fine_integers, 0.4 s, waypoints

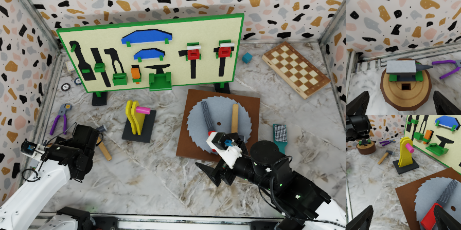R 196 -72 202, 48 76 -43, 84 -54 -1, 87. L 190 415 125, 20 82 -53, 97 -23 2, 87. Camera -13 -21 860, 44 7 -90, 3 -100 -6
19626,-7159,20192,-20132,-10885,-12644,8725,19035,41460,12545,-18192,-14543,-10231,8663

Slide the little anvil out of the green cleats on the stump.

19624,-7158,20213,-20127,-10884,-12649,8728,19818,45637,9998,-18135,-14573,-10163,8750
